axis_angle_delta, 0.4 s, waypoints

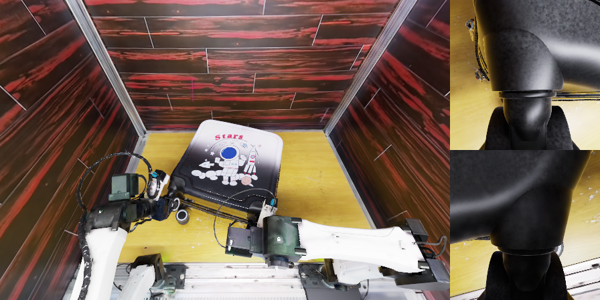R 100 -44 196, 39 -2 -92, -32 -94 -11, 51. L 202 263 191, 47 -34 -82, -32 -93 20, 51. Camera -46 58 797, 63 0 -78, 0 -100 -1

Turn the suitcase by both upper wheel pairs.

right position: -0.4 4.1 0.1; rotation: 0.30 0.72 -0.62 18.3; gripper: 1.0
left position: 6.7 1.3 1.9; rotation: -0.28 -0.82 -0.50 22.3; gripper: 1.3
